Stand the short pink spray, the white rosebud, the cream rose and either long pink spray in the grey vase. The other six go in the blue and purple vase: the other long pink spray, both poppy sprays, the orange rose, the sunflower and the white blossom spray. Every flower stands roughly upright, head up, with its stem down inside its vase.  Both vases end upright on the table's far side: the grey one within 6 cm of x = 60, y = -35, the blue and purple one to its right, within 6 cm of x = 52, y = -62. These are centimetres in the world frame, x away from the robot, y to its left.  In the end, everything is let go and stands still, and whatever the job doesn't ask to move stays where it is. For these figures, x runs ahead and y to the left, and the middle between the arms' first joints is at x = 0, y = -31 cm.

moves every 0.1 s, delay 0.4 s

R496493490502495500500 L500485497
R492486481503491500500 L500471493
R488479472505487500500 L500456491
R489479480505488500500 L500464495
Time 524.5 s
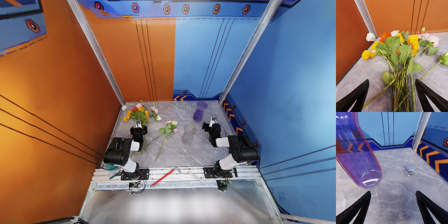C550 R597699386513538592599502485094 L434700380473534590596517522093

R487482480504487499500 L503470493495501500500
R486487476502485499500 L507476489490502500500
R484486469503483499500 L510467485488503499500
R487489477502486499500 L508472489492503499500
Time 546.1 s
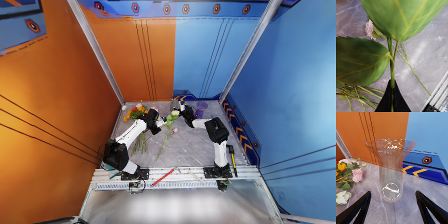C550 R528684423460522589591499541093 L482685357533593518552498415003

R509472472508500504500 L509457521514497490498
R511471473509501504500 L509456521514497489498
R514474472508501504500 L509454522514497489498
R519478465507502504500 L511446525516496487498
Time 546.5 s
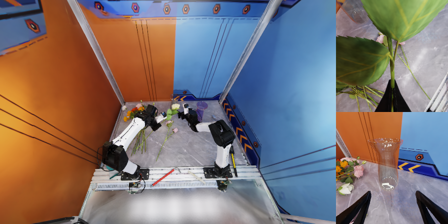C550 R534684414461522590592499540093 L484675363538588529556503417003

R515476474507502504500 L509454522515497489498
R520475479508502504500 L509456523514497489498
R526477480508503504500 L509456523514497489498
R533482476507503503500 L511448527516496488498
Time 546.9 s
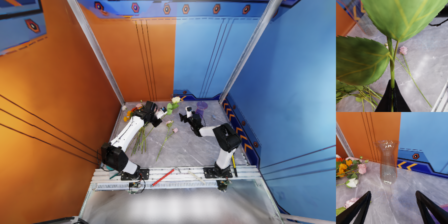C550 R539682404461520590592499540093 L487665369544582538558507419003

R526481482506503503500 L509457524514497490498
R526480487507501503500 L509458524514497490498
R528482490507501503500 L510458525514497489498
R536486489506501502500 L512451528515496488498
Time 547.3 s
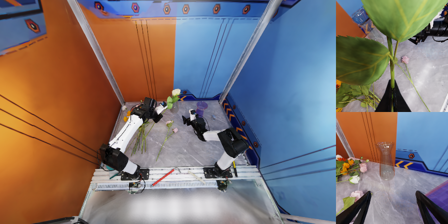C550 R546681397463517591593499537093 L490654374549573548561511421003

R526486491505500502500 L510456523514497489498
R524485493506499502500 L510453523515497489498
R526485494506498501500 L511452523515497489498
R532488494505499501500 L513447527517497488498
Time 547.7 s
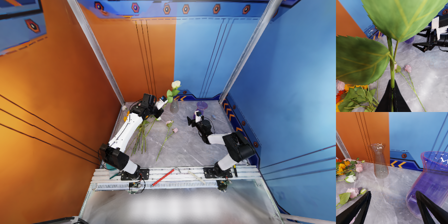C550 R557680393468515593595500533093 L493644380552565556564513424003

R525487495505499501500 L510454522515497490498
R522486494506498501500 L509454522515497490498
R524488494506497500500 L509451522516497490498
R531489493505498500500 L511445526517496488498
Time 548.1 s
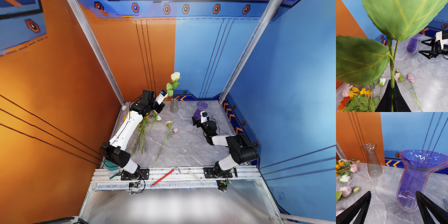C550 R568680392471514595596501529093 L495634386555554563568515428003

R524488494505498500500 L509453520515496490498
R507488494505496500500 L509452520516496490498
R494488495505495499500 L508450521516496489498
R492489495504496499500 L509443525518495488498
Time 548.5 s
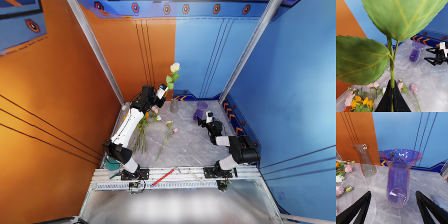C550 R579680392474513596596502526093 L498624393558544569570517431003

R494489496504497499500 L507452520515496490498
R495490496504498499500 L507452519516496490498
R495490496504498499500 L508451520516495489498
R496491497503498500500 L509445524518495487498
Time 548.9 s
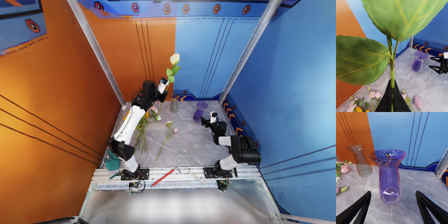C550 R585679392474512596597502526093 L501614399559532574573518434003

R497493498 L506455518515495489498
R498496499 L507460522516495488498
L509461527518494487498
L510462527518494487498
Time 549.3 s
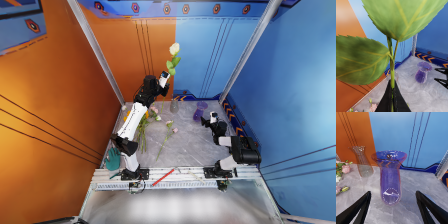C550 R584678391473511596596501527093 L505603405559519578576519438003

L511471530519494485498
L510477529519494485498
L508476527520494485498
L507481525519494486498
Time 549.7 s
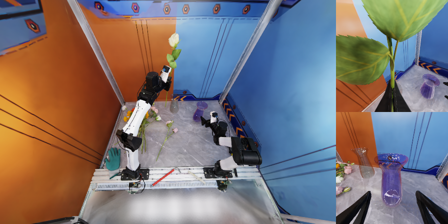C550 R584677391472509595596500528093 L509595413558505581580519442003

L505482520517495487498
L502477513516495488498
L499472507515496489498
L497471503514496490498
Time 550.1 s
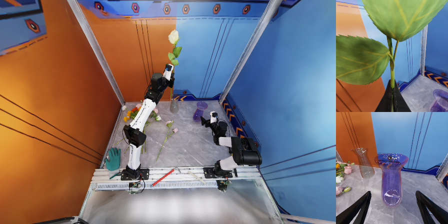C550 R584677391472509595596500528093 L514595423555490583583518448003

L497474501512497491498
L498480503511497492498
L500485505509497493498
L500489506508497493498
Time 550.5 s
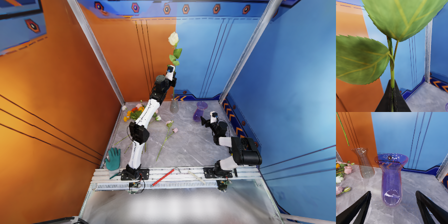C550 R584677391472509595596500528093 L517596430551480583586517451003

L499490504507497494498
L497490500506498495498
L496487498506498496498
L495485496505498496498
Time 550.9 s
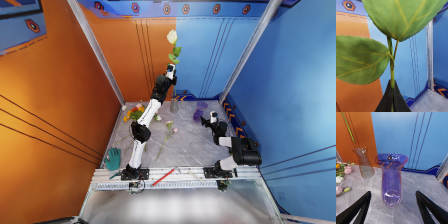C550 R584677391472509595596500528093 L517593432549472582587516454003

L495487497505498496498
L496487497505498496498
L496489497504498497498
L498492498503499498498
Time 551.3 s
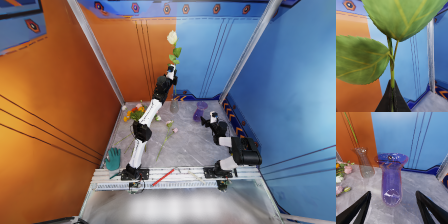C550 R584677391472509595596500528093 L518594433548470582588516454003

L499496499
L500498499
hold
L501503501
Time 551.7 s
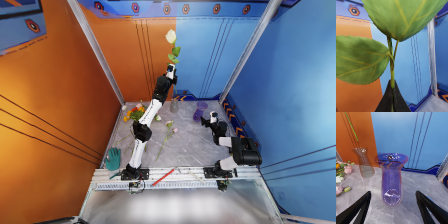C550 R584677391472509595596501528093 L517592432546466582589515456003

L501503501
L501503501
L501503501
L501503501
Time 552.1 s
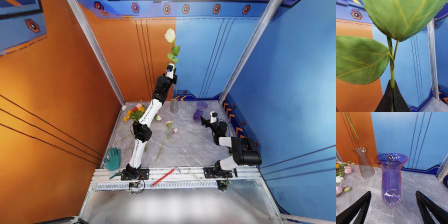C550 R584677391472509595596501528093 L517590432545464581589515457003

L501503501
L501503501
L501503501
L500503501
L501503501
L500503501
L500502501
L500503501
L500502501
R495498514 L500512506497500501498
R490497528 L501521510496500501498
R490497530 L501522511495500501498
R492503535 L501523510496501501498
R494508537498502500500 L500520510497501500498
R495510533497502500500 L499517509
R494510535497502500500 L498518510497500500498
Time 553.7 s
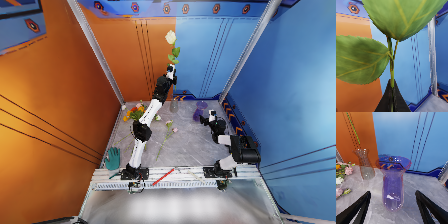C550 R581674395470507595595500530093 L518595434546468583589514456003

R493510537497502500500 L497521512497500501498
R494511533498502500500 L496520512
R498513521497502500500 L498530514496500501498
R502514508497502500500 L500537514495500501498
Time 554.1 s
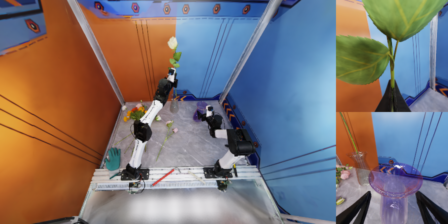C550 R578674406470507595595499530093 L519603436547474584588513455003

R503511504497502500500 L500532512496500501498
R502510504 L501533511496500501498
R502510504 L501532509496501501498
R502510504 L501527507
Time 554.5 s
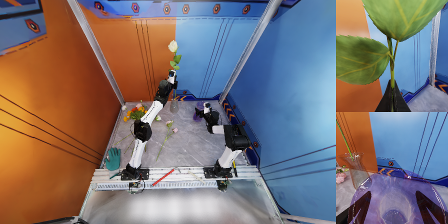C550 R575674414470507595595499530093 L519610439547479585588513454003

R501509504 L502531508497500501498
R501506502 L503532508497500501498
R500502501 L503528507497500501498
L504532508496500501498
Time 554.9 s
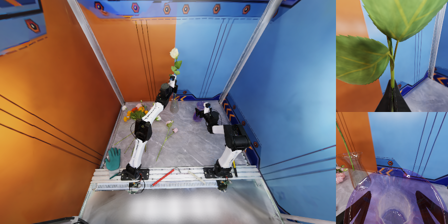C550 R576675414471508595596500529093 L520623441548487587588512453003

L504532507497500501498
L505531507497500500498
L504522505
L503517505499500500498
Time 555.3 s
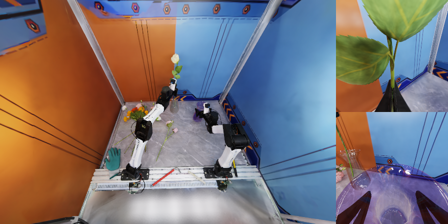C550 R576677415472510595596500528093 L521634443548494587587511452003

L502512503500500499498
L502510503500500499498
L503512503
L502513504499500500498
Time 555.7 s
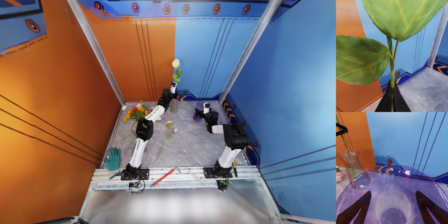C550 R576677415472509595596500528093 L522644445549500587587510452003

L502513504
L502512504
L502511503499500500498
L502511503
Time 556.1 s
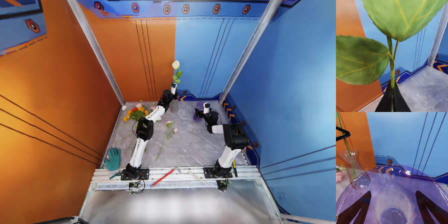C550 R576677415472509595596500528093 L522647445548501587587510452003

L501508502
L501506502
L501505502
L501505502
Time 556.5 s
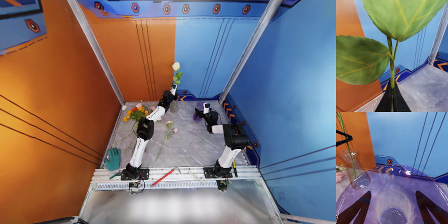C550 R576677415472509595596500528093 L522650446548503587587510452003

L501505502
L501505502
L501503502
hold
hold
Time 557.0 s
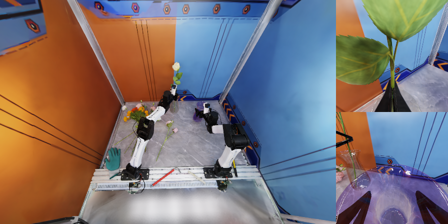C550 R576677415472509595596500528093 L522651446548503587587510452003

L500497500
L500496499
L500497499
L500497500
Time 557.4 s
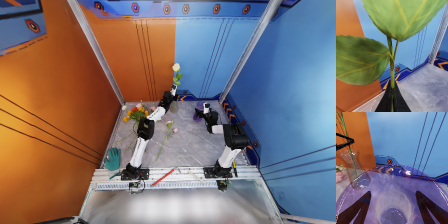C550 R576677415472509595596500528093 L523653446548503587587509452003

L500498500
L500498499
L500498499
hold
R500500500500500500460
R500500500500500500460
R500500500500500500460
R501500500500500500460
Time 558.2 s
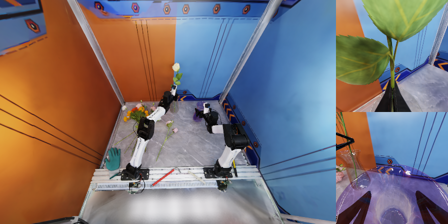C550 R576677415472509595596500528093 L523653446548503588587509452003

R501500500500500500460
R500500500500500500460
hold
L500498500
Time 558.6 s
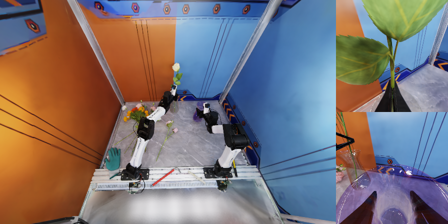C550 R576677415472509595596500528069 L523653446548503587587509452003

L500497500
L500498500
L500498500
L500497500
L500498500
L500498500
L500498500
L500498500
L500497500
L500498500
L500498500
L500498500
L500498500
L500498500
L500498500
L500498500
L500498500
L500498500
L500498500
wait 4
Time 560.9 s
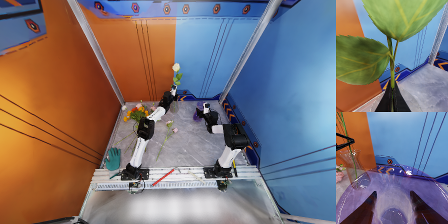C550 R576677415472509595596500528070 L523653446548503587587509452003

hold
L500500500500500500540
L500500500500500500540
L500500500500500500528
hold
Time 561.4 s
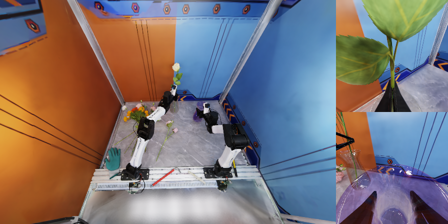C550 R576677415472509595596500528070 L523652446548503587587509452003

hold
hold
hold
hold
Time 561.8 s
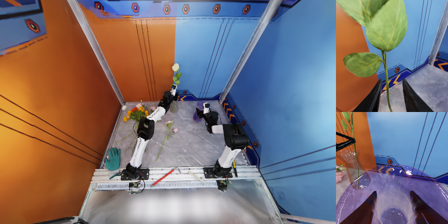C550 R576677415472509595596500528070 L523652446548502587587509452043

R500492500 L493496487
R500484500 L486492475
R500476500 L479486464
R500476499 L483476471
R495472491502498500490 L484472469502500499500
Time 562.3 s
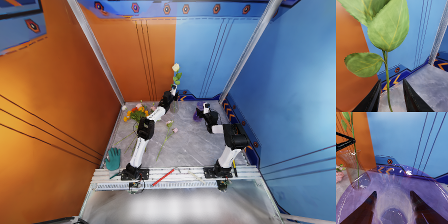C550 R576677415472509595596500528070 L523652446548502587587509452044

R490468484504497500490 L484478465500499500500
R486464479505496500490 L480489457496499501500
R487464481507496500490 L485491468497499501500
R483465477509495501490 L488496467493498502500
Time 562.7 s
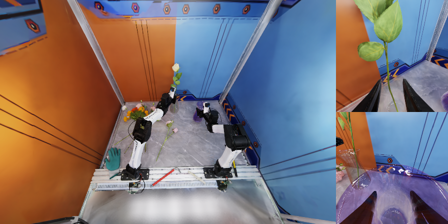C550 R576676415472513595596501528070 L519652438548506587587509451044

R480466471510494501490 L488506465489497504500
R476466466511492501490 L487518459484496506500
R472467463511491501490 L486520457482496506500
R472467463511491502490 L485520457481495506500
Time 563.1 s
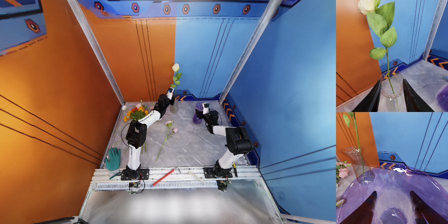C550 R573676410469519593595502531070 L514646427548507587587509451044

R474467465512492502490 L485522461481495507500
R474468464511491503490 L485527463479495508500
R474468464511492503490 L485531464478494508500
R476469466511492503490 L485533466478494508500
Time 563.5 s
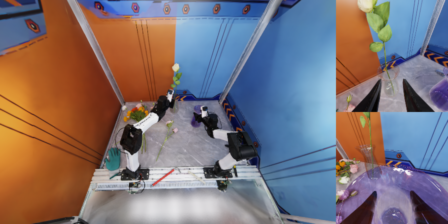C550 R566677400463519591593502537070 L512646415546519586587507452044

R475470466511492503490 L484532466478494508500
R476471466511493504490 L484530466478494508500
R479471468511494504490 L485525469481495508500
R483479474511495504490 L485522467480494508495
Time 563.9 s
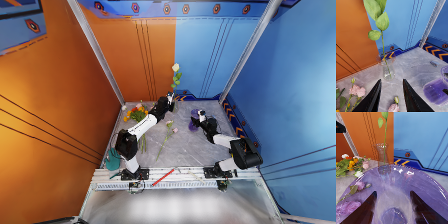C550 R557677388455519587589502546070 L511649404542535583588504453044

R488486480511497504490 L484519465478494508500
R494492489510499504490 L483519462476493509495
R498497493508500504490 L483522461475493509500
R499502497506500503490 L482528460473492511500
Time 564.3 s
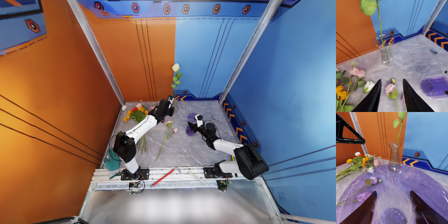C550 R549677377447519583584502554070 L508658395536555575590501456043

R500508498504500502490 L482534460471492512500
R500508497503500502490 L482539462470492513494
R500507496 L482543461469493514494
R501507495 L482544459468493514495
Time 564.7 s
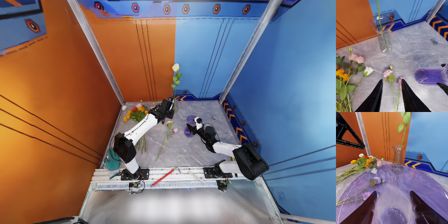C550 R547677374445512583583500555070 L507660385530570564591498459038

R501508495 L483541458469494513500
R501508495 L486530467476495510500
R501508495 L486527469478495509500
R500508496 L488524471479495509500
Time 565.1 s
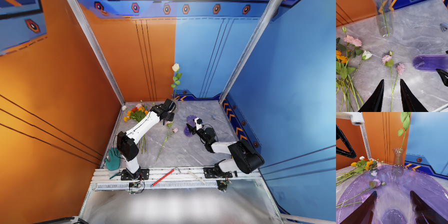C550 R546677375445507583583499555070 L504666376520586547594497465033

R500508497497499499490 L489524472480496508500
R500508498497499499490 L490521477483497507500
R500508498497500498490 L490519478485497507494
R500508498497500498490 L491516480486497507494
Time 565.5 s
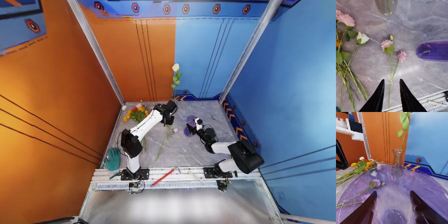C550 R547677374445506584584499555070 L502672368512595529595498470031

R500508499497500499490 L491515481487497506500
R500508499497500499490 L491516482487498506500
R500508499497500499490 L491516482487498506500
R500508499497500499490 L491516482487498507500
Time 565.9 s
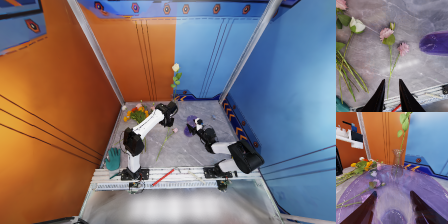C550 R547677374445505584584499555070 L501676364508598518596498472027

R500508499497500499490 L492515483487497507500
R500508499497500499490 L492512485489498506500
R500508499497500499490 L492510487492498505500
R500507499497500499490 L492509488493499505500
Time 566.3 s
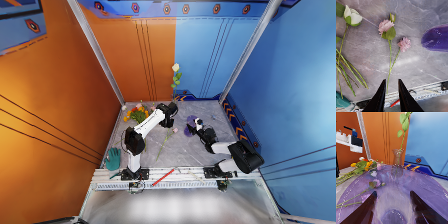C550 R547677374445505584584499555069 L500678361505599511596498474026

R500508499497500499490 L492508490494499504500
R500508499497500499490 L492508490494499504500
R500508499497500499490 L492508490494499504500
R500508499497500499490 L493508491494499504500
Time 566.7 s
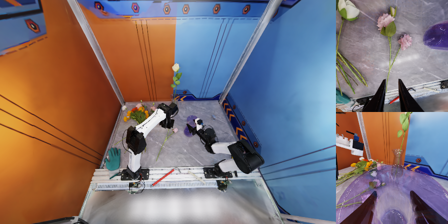C550 R547677374446505584584499555069 L500679360504600507597498475026

R500507499497500499490 L494508493495499504500
R500507499497499499490 L496507495496499503500
R500507499497499499490 L498506497498499502500
R500507499497499499490 L499503499
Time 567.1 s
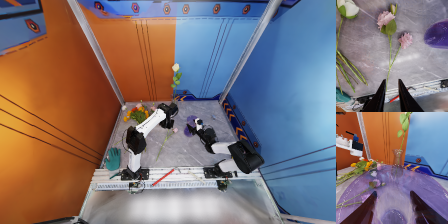C550 R547677374446505584584499555069 L500679359503600506597498475026

R500507499497499499490
R500507499497499499490
R500506499
R500503500497500499504
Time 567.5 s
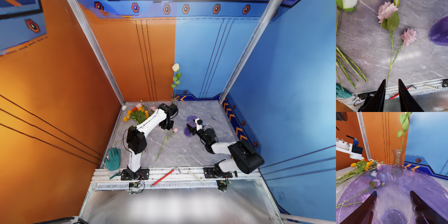C550 R547677374446505584584499555069 L499681357500600502597500476026

R500500500
R500500500498500499514
hold
R500497503500500500496
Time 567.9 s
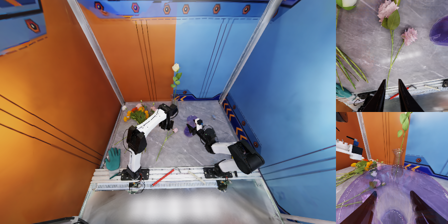C550 R547677374445506584584499555069 L498681357500600501597500476026

R499482505506500503488
R498475506509500504493
R498475506509500504493
R498475506509500504493
